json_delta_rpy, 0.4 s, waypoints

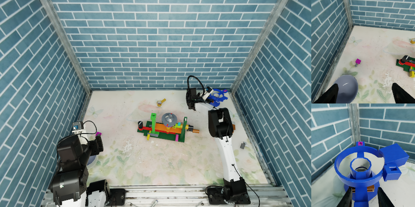R 597 -339 81, 43 -87 -23, -90 -44 1, 38. L 185 343 292, 84 16 -52, 19 -98 0, 83. Camera -126 62 903, 64 -1 -77, -1 -100 1

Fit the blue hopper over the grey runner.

{"right": {"position": {"x": 3.6, "y": 3.7, "z": -7.2}, "rotation": {"roll": 1.5, "pitch": 0.5, "yaw": 2.0}}, "left": {"position": {"x": 0.0, "y": -0.2, "z": 0.0}, "rotation": {"roll": 0.0, "pitch": 0.0, "yaw": -0.1}, "grip": 0.86}}
